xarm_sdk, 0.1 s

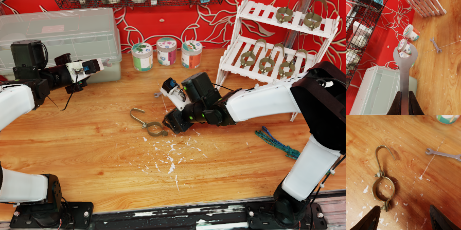R 290 -11 74, 49 52 -69, 74 -67 1, 69. L 354 224 213, 74 -59 -32, -56 -28 -78, 10. Camera -254 -4 708, 65 -1 -76, 0 -100 1
right.set_servo_cartesian([290.3, -10.8, 74.0, 178.8, -46.0, 48.5])
right.set_gripper_position(646)
left.set_servo_cartesian([353.9, 224.2, 213.4, -112.3, -32.7, -115.9])
left.set_gripper_position(96)

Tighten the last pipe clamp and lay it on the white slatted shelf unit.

right.set_servo_cartesian([285.6, 23.3, 79.0, 179.6, -48.9, 56.7])
right.set_gripper_position(649)
left.set_servo_cartesian([353.8, 224.0, 213.4, -112.3, -32.7, -115.9])
left.set_gripper_position(0)
